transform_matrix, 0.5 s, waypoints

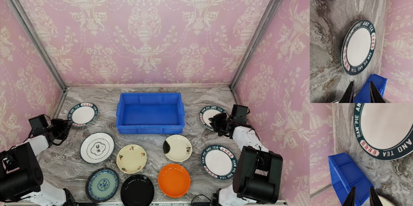R 387 -336 116, 66 31 -68, -63 -27 -73, 23. L 393 404 94, 79 -15 -59, 58 -10 81, 25. Camera -118 -49 887, 63 0 -78, 0 -100 -1
right matrix: 0.409 -0.628 0.661 0.387 -0.912 -0.268 0.310 -0.336 -0.017 -0.730 -0.683 0.116; gripper: 0.023
left matrix: 0.179 0.580 0.794 0.393 0.984 -0.097 -0.151 0.404 -0.011 0.809 -0.588 0.094; gripper: 0.025

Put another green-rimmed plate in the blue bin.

right matrix: 0.178 -0.657 0.733 0.363 -0.984 -0.114 0.137 -0.412 -0.006 -0.746 -0.666 0.097; gripper: 0.024
left matrix: 0.179 0.580 0.794 0.393 0.984 -0.097 -0.151 0.404 -0.010 0.809 -0.588 0.094; gripper: 0.024
